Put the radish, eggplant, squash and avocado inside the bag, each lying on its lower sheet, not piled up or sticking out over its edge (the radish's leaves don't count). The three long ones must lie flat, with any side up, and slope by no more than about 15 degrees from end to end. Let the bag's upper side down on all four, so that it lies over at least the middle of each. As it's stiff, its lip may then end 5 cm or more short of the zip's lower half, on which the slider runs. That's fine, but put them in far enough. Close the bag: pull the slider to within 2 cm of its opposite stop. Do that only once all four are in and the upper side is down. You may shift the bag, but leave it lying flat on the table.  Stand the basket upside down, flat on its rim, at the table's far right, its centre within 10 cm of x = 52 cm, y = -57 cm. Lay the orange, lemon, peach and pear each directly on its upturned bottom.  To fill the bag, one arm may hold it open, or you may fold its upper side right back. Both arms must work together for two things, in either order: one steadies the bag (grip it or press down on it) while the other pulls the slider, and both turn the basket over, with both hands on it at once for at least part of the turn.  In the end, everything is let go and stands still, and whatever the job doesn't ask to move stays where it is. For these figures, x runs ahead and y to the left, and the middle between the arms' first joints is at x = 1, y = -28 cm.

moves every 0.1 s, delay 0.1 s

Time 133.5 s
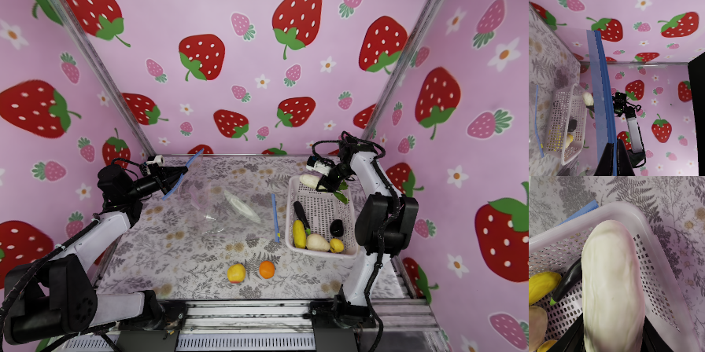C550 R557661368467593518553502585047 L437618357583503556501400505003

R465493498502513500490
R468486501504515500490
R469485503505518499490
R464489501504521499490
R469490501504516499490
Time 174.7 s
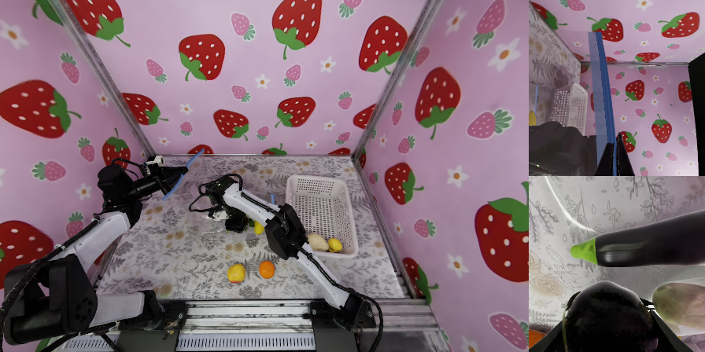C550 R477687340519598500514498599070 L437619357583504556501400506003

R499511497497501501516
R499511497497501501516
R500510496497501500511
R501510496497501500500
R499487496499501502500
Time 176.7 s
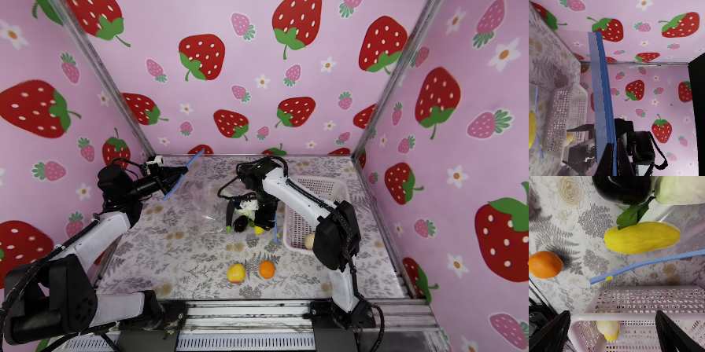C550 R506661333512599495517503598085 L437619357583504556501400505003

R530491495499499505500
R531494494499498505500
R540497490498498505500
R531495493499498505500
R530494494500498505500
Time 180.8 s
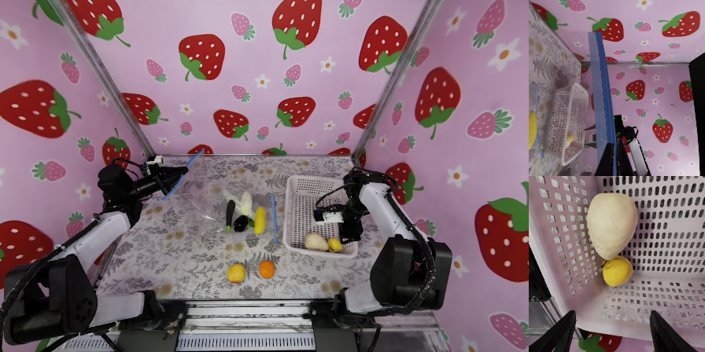C550 R569667320499599485517515597074 L439619357583505556502400505003

R500539505 L539500495501499515498
R501539509503501499500 L538502496502497517498
R501535509 L533504497502497516498
R501533509 L533506497502496516498
R501529508 L533507498502496517498
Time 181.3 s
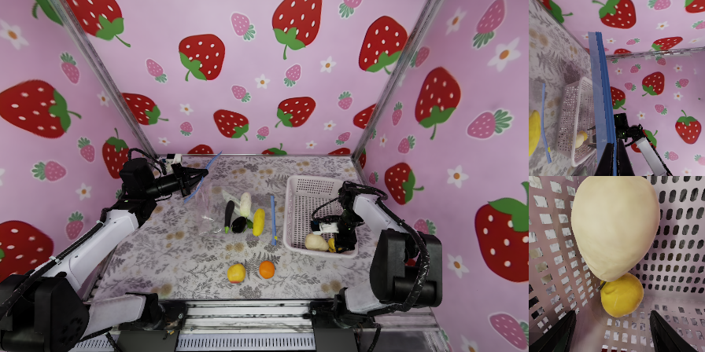C550 R569681318499599484517516597074 L456621354582518554519402503003

R500525507 L531506498503496516498
R500522505 L532506498504496517498
R500519504 L532509499504496519498
R500516503 L529509500504496518498
R500513502499500500495 L529513502504497520498
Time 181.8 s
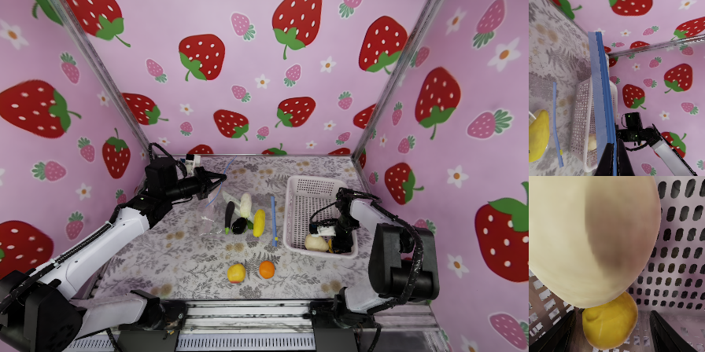C550 R569688319500599486517514598074 L472625351578532554538407500003

R500510501499500500495 L530517503504496522498
R500508501499501500490 L523514504504497519498
R500506501498501500490 L523517503505497521498
R500505501498501500490 L523519502505497523498
R500505500498501500490 L527523502506497527498
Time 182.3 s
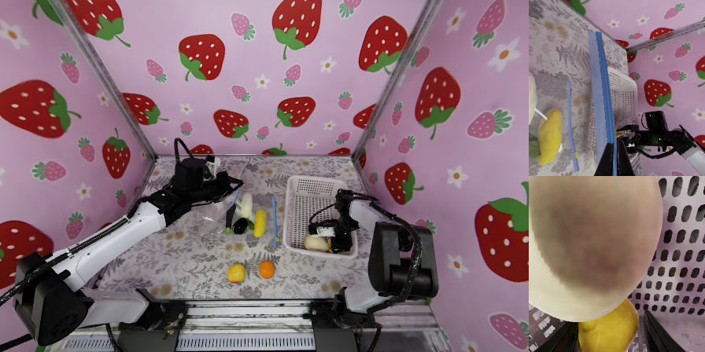C550 R569690319500599487517513598060 L485632350569547555558419497003

R500505501498501500490 L529526500506498528498
R500489502499500500490 L521525502506497527498
R500473503499500500490 L515523503506497524498
R500460503499500499490 L510520503506497522498
R500452501499500499495 L509520504506497522498
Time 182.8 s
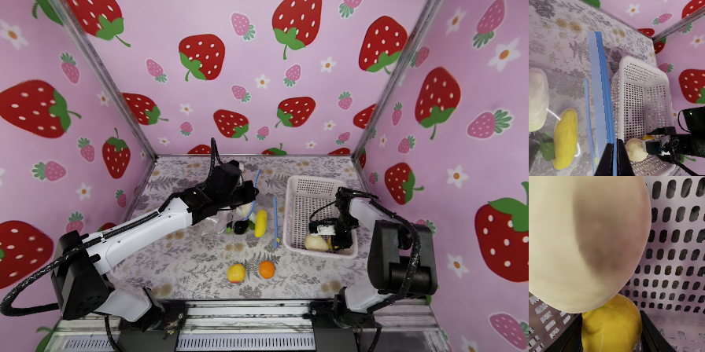C550 R569687321499599486517514598050 L497644348553563557579439494003

R500448495499500500495 L510521504506498522498
R500448491498500500495 L510520504506498521498
R499448489497500500505 L510521503506499521498
R499447488497500500500 L509522503506499521498
R499449488497500500500 L509522503506499520498
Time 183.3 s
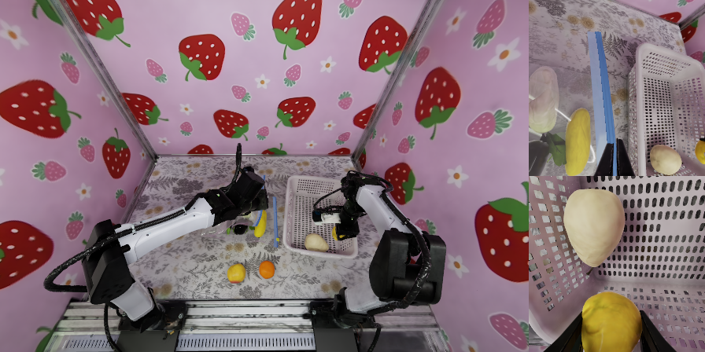C550 R569670324500599488517512598050 L503655347537572559591460492003

R499463487 L510527502506499522498
R498477486497500500500 L511532502507499525498
R499488486497500500500 L508525502506499521498
R499491490 L507528502506499521498
R499492494 L505529503507498521498
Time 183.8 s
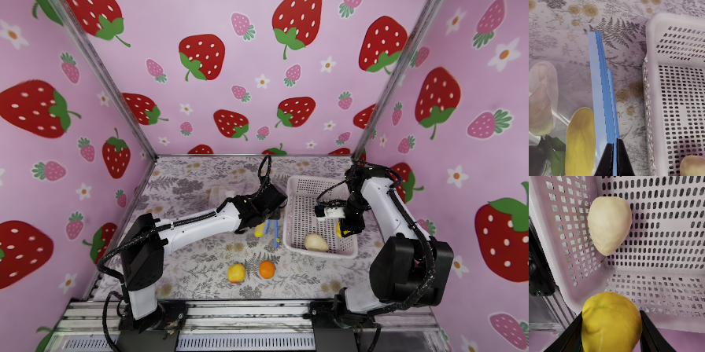C550 R569661322499599485517515597050 L509668346521576561598482489003

R500492495 L505528504507498520498
R500492497 L496520502505499516498
R500494498 L486508502504499511498
R500497500 L480499503504498507498
L477498501504498506498
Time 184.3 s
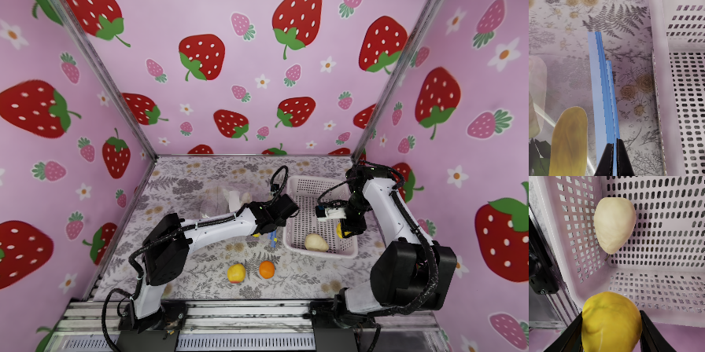C550 R569659321499599485517515598050 L512678345510577563599497488003

L466495500504498505498
L458489501504498503498
L452486501504499501498
L451486501504499501498
L453487500503500500498
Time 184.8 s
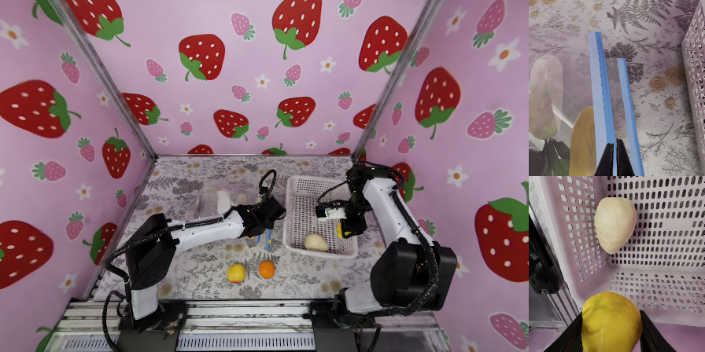C550 R569659320499599485517515597050 L498680344505577564599502490003

L456489499503501500498
L457490498503502499498
L457491497503502499498
L457492497503502499498
L458492498503502500498
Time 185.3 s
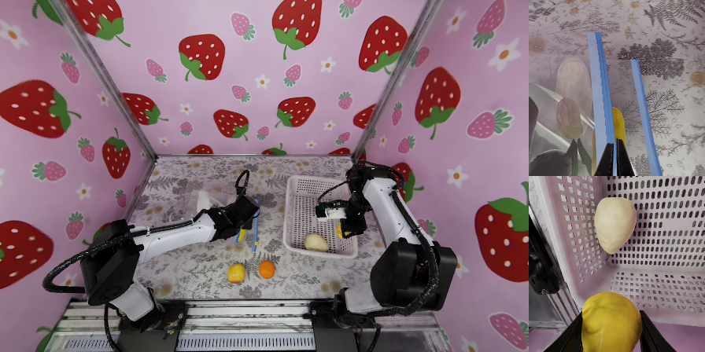C550 R569658320499599485517515597050 L478678343504577564600502491003

L458493498503502500498
L458493498502503500498
L458494497502503500498
L458495496502503500498
L459496496502504500498
